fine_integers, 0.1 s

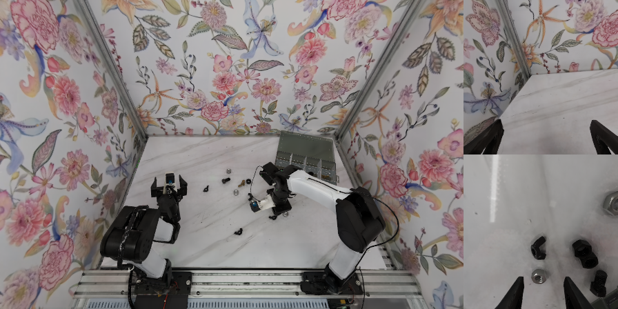R 260 -126 70, -2 -1 -100, 96 27 -2, 42. L 361 329 143, 96 29 -5, 27 -94 -23, 95. Camera -126 57 890, 64 0 -77, 0 -100 0
25989,-12643,7018,-18940,-24997,286,4202,36148,32942,14343,-20455,-671,-18869,9460

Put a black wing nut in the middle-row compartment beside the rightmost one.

25199,-12561,7298,-18465,-25517,171,4294,36160,32940,14363,-20451,-674,-18879,9460
